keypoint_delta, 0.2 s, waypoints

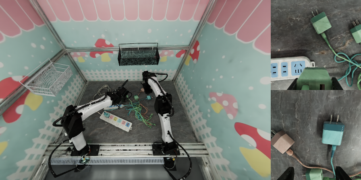R 117 691 546, 4 98 17, 25 16 -96, 57. L -125 681 427, 2 87 50, 100 -5 4, 40. Camera 795, 0 77 63, 100 0 0

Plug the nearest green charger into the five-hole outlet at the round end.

R505527500568505480555482466 L484518493440509490520503491
